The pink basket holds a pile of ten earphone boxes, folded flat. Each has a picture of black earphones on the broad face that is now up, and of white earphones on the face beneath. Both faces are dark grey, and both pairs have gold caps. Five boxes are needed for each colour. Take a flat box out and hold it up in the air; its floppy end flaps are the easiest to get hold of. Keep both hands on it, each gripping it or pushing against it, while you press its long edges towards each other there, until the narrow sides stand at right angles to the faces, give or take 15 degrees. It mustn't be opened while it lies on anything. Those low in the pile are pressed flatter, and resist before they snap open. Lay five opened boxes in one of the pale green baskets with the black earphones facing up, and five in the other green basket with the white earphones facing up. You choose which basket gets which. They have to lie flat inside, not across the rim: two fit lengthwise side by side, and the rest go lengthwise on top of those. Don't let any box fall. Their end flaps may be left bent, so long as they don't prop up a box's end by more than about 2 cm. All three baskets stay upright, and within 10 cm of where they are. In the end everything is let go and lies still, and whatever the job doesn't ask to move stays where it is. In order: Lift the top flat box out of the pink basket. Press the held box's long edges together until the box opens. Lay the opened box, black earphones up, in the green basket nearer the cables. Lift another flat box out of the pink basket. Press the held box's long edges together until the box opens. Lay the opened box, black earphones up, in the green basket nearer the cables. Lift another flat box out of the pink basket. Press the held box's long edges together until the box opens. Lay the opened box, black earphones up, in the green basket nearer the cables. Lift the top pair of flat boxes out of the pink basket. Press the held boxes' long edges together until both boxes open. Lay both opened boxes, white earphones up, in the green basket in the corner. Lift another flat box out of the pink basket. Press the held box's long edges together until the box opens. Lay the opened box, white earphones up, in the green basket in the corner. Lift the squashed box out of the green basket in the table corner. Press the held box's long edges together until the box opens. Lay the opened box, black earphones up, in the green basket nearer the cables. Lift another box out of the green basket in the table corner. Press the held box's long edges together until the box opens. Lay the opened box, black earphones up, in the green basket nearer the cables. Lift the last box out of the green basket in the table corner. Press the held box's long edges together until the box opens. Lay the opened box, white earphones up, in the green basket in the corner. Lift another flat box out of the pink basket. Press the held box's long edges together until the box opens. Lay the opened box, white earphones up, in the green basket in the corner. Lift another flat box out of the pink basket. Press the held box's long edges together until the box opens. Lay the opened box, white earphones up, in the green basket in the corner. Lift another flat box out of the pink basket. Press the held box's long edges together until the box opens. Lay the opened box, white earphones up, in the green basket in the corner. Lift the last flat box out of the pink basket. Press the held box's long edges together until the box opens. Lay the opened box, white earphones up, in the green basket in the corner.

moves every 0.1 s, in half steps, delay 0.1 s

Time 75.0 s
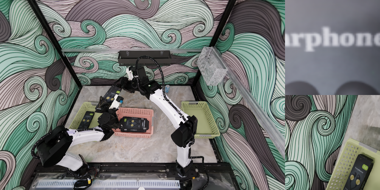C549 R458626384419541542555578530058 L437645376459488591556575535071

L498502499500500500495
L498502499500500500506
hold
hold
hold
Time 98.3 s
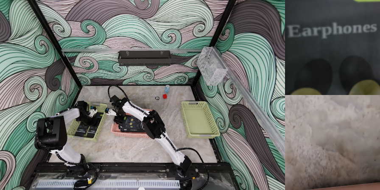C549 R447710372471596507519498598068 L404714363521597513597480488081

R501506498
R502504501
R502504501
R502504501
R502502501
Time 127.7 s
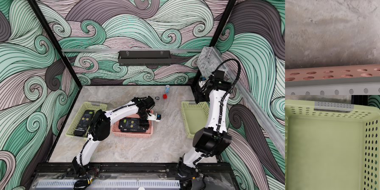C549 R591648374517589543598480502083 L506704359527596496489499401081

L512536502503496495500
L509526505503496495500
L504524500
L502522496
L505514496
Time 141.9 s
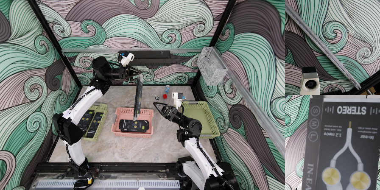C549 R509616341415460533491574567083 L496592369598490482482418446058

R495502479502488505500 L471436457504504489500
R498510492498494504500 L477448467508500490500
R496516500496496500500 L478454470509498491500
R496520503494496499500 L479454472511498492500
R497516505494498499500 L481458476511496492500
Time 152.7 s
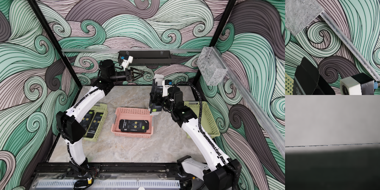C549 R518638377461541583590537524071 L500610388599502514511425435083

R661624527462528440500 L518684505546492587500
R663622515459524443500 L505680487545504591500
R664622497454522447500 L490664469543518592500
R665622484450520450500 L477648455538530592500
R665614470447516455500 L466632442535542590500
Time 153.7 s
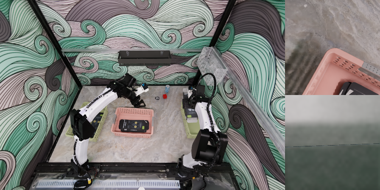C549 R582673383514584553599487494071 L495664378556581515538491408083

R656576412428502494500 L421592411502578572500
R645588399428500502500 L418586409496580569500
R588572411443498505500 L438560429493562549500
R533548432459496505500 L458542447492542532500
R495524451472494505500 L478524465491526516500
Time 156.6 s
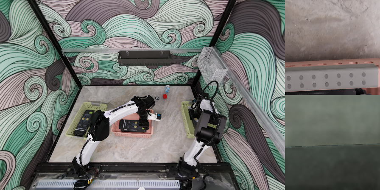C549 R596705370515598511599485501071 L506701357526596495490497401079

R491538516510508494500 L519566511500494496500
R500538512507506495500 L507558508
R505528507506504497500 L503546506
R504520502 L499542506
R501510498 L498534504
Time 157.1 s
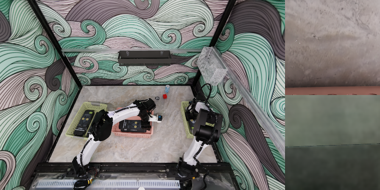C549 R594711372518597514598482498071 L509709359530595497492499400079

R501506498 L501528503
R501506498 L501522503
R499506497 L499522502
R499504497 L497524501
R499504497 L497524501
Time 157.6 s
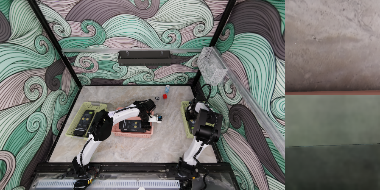C549 R594712373518597515598482497071 L509710359530595497492500400079

L497522501
L496520500
L496510500
hold
hold
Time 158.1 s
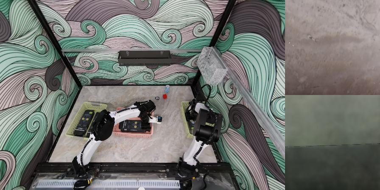C549 R594712373518597515598482497071 L509713358529596496493498400079

hold
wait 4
R501498498500500500514 L499498502502498501468
R501498498500500500509 L500498500502500501468
L500498500502500501483
L500498500502500501489
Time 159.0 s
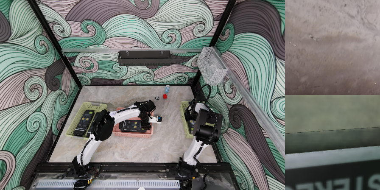C549 R594713372519597515598481497081 L509713359529596496493498400058

L500498500502500501489
L500498500502500501489
hold
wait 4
R497480501 L499468502500500491504
R496462503 L497440501500500484500
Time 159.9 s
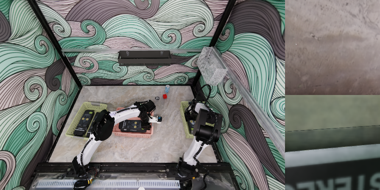C549 R594713372519597514598481497080 L509713359529596496494498400058

R495434504 L493390501499500470500
R496410511 L489342503499500456500
R488392509508500502500 L485304506499500444500
R480388503508500507500 L482290504499502440500
R461394483512500516500 L472300496497506439500
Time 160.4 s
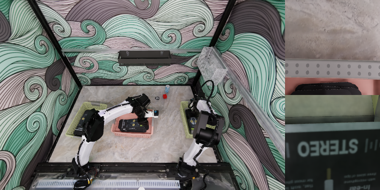C549 R593701372519597516598482497080 L505693360545589498497499400058

R446400470516500525500 L461314488495510443500
R427408455524500539500 L459322484493510443500
R418412450529500546500 L462318481493512442500
R408424442533498552500 L480316482494510440500
R402432441534498555500 L494308485495508435500
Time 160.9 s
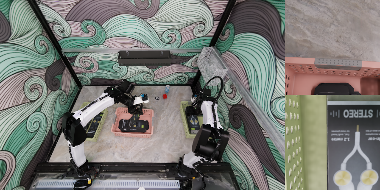C549 R583681366503595530600498496080 L497661363571570498500498400058

R397434443535494556500 L520332504487500436500
R394432448538492555500 L540362522480490437500
R394430455541490555500 L558400544469484440500
R394428460541488555500 L568424556461480442500
R397426468540484556500 L567442557453482444500
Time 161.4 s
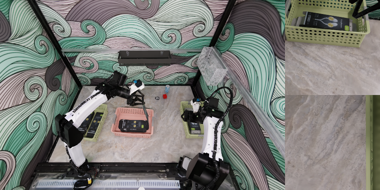C549 R566668353476582552596527502080 L501639367590544499506485401058

R397424475540482556500 L566456559450484445500
R399420476540478556500 L561462550447492448500
R400416474540474556500 L554458539448496446500
R406410468541470555500 L544450524449504447500
R408408463541468555500 L534450512451508448500
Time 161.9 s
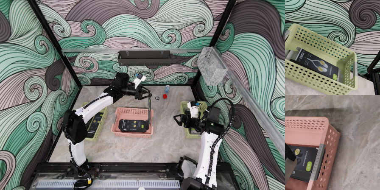C549 R548655345448557564583553520080 L511638378598519501511449415058

R411410451539464554500 L526450498454516452500
R414410441540460552500 L519456486454520454500
R439432457530468537500 L512462482471520466500
R464452478519478524500 L506466481486516476500
R486472497510488515500 L502468483500510484500
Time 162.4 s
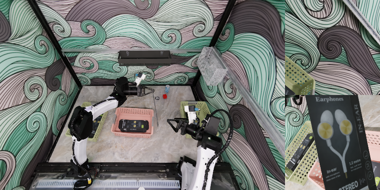C549 R533643335426526562561565545080 L515635380600496495494424436058

R495482504507492508500 L502474485506506489500
R498486504506494506500 L504486489507506492500
R498486504507496504500 L504490489506504494500
R500490504506496501500 L502494492507504495500
R500492504 L502500496
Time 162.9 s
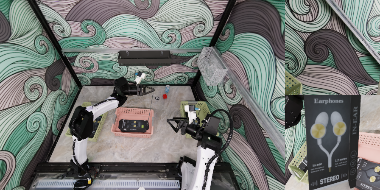C549 R532640335423521560556567548080 L515631378599490492487424436058

R501496503 L502504501
L501508503
L503508504
L501504503
hold
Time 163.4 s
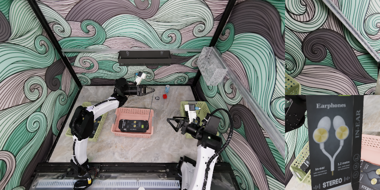C549 R532640335422520560555567550080 L515631378599489491486425435058

hold
hold
R539512542488516484494
R577524584476530469494
R614546611463538455488
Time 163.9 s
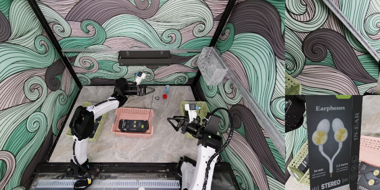C549 R534639338424523561558565548076 L515631378599489491486425435058

R635572616454542447488
R644590595451540441488
R648598580448536437488
R652600559445528433488
R656604549443524434488
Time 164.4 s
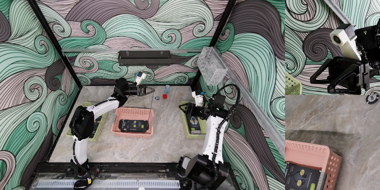C549 R559650361450559563583553517054 L515631378599490491486425435058

R660614533437518436488
R660618517435512436488
R661616502430506436488
R661616491427502437488
R647618478429498442488
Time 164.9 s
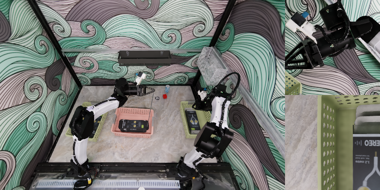C549 R588670373482590540598521497031 L515631378599490491486425435058

R635620467431496451488
R595628461449496465488
R563630464465498476489
R534622468481500485491
R524616481490500490500
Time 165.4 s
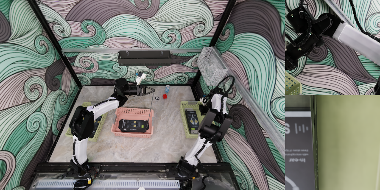C549 R606694371502599510600498497008 L515631378599490491486425435058

R521602491493502492500
R516590495495502493500
R506568494495502493500
R491552491496502495500
R479534488493502496500
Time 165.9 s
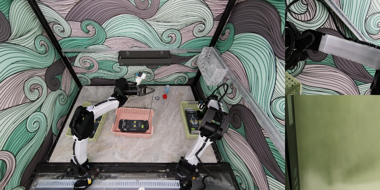C549 R608710371505599510600495498003 L515631378599490491486425435058

R468526487492504498500
R459518487492504498500
R457512483492504498500
R471506482493506496500
R486496483496506495500
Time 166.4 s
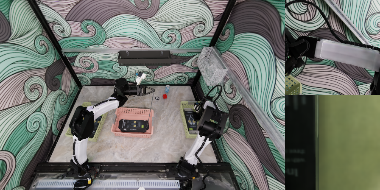C549 R602715371504600508600496500003 L515631378599490491486425435058

R497492485496508495500
R499492481496506495500
R497492480496506495500
R497494480496506495500
R497494485495504497500
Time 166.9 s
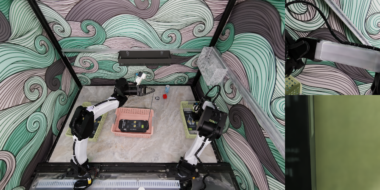C549 R601715370505600508600495498003 L515631378599490491486425435058

R499496490
R498500495
R497500496
hold
hold
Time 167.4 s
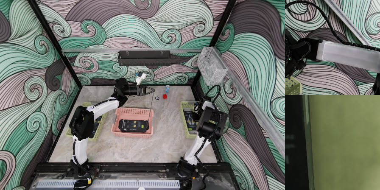C549 R601714369507600507600493497003 L515631378599490491486425435058

hold
hold
hold
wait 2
R507462504
R512426502
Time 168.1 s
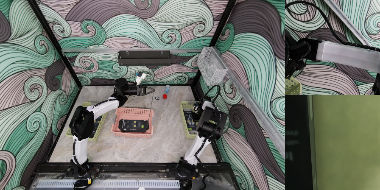C549 R601714369507600506600494497003 L515631378599490491486425435058

R514384503
R511360497
R483356486507500508500
R458366477514502517500
R412382465527504533500
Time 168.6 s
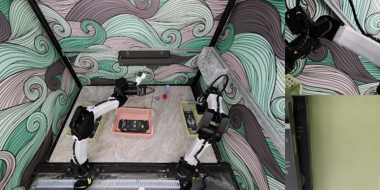C549 R602690373508599513600492496003 L515631378599490491486425435058

R380390468543504547500
R357396469554502560500
R346404468559500567500
R342408467560494570500
R342408467562490571500
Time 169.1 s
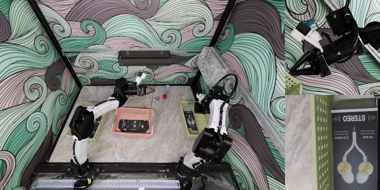C549 R580667364484590540598519496003 L515631378599490491486425435058

R346406460562484571500
R348404453562478571500
R351408438557470570500
R353410428555464569500
R360420411554456568500
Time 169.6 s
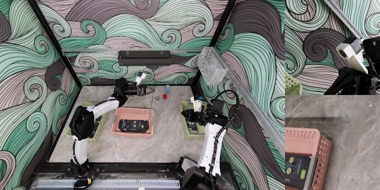C549 R552651350451558564584552517003 L515631378599490491486425435058

R366426396552450567500
R410444427537460548500
R450460466524472531500
R482474499513482518500
R495488509505490512500
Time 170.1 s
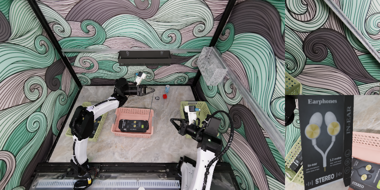C549 R533641334426525563561565546003 L515631378599490491486425435058

R498494508504492509500
R500496509503494506500
R501500507503496504500
R502500505
hold
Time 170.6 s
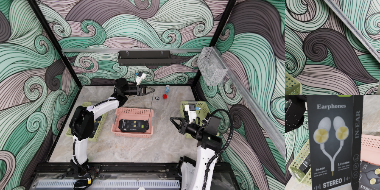C549 R532640335423521560556567549003 L515631378599490491486425435058

hold
hold
hold
hold
R500502500500500500540
R500502500500500500540
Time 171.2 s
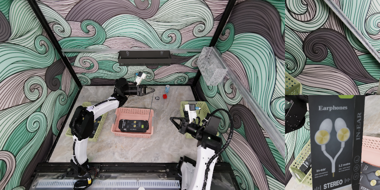C549 R532639335423520560556566550012 L515631378599490491486425435058

R500502500500500500540
R500500500501500498540
R500500500501500498540
R500500500501500498522
R500500500501500498507
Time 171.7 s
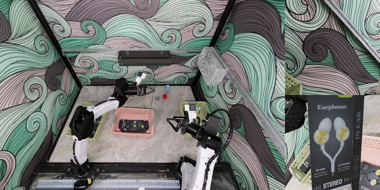C549 R532640335423520560556567549089 L515631378599490491486425435058

hold
hold
hold
hold
hold
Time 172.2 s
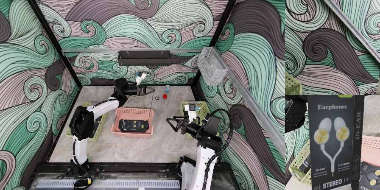C549 R532640335423520560556566550092 L515631378599490491486425435058

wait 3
R489504508
R477510517
R460518531
R453516547501508503500
R442516568503514504500
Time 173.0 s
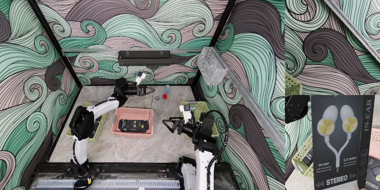C549 R526644335419522554553567552092 L515631378599490491486425435058

R435512585506520506500
R440504592510524503500
R449498600510530503500
R464490594511532501500
R468488583513530501500
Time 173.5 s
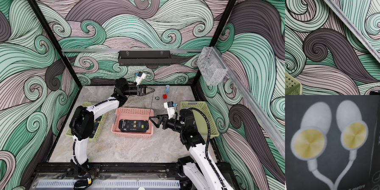C549 R509652346419527552554568550092 L515631378599490491486425435058

R483486568513524505500
R491480557516516509500
R499474543516506516500
R500478530515496522500
R496480516513488526500
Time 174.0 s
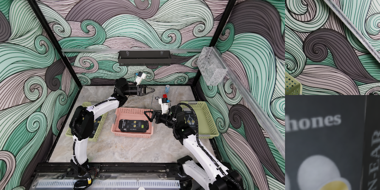C549 R504655355422526557557567548092 L515631378599490491486425435058

R494480511511484529500
R491480509510482531500 L500502496
R490478506510482531500 L500502496
R497480505508488523500 L500502496
R503482504506496517500 L500502496
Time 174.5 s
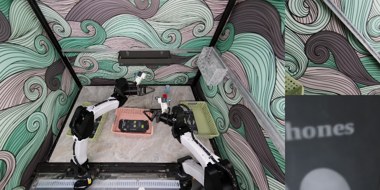C549 R501654356412510547539572558093 L515631378599489492487426435058

R509482505504502509500 L500502496
R509486505503504506500
R508488507503504506500
R510488508503504506500
R508492507503504504500
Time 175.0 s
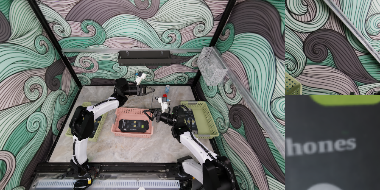C549 R501652357411506546535573559093 L515631378599490491486425435058

R505496503
R500500500
hold
hold
R501500498502498501495
R501500498501498503495
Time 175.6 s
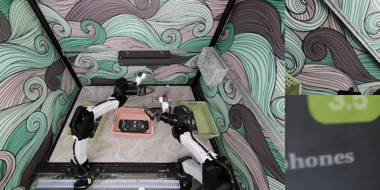C549 R502651357412504547535573559092 L515631377599490490486425435058

R502502496501494507492
R505504496501490510492
R508508498501486514492
R508508498500482516492
R507510499500480516492
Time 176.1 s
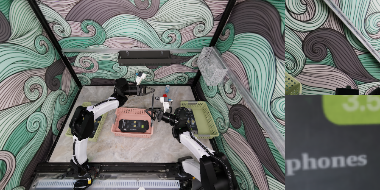C549 R503651357410497543528572563082 L515631377599490490486426435058

R505512496500480516492
R504500493505480516492
R504498493504484514492
R505500496500488509492
R502504496497494505492
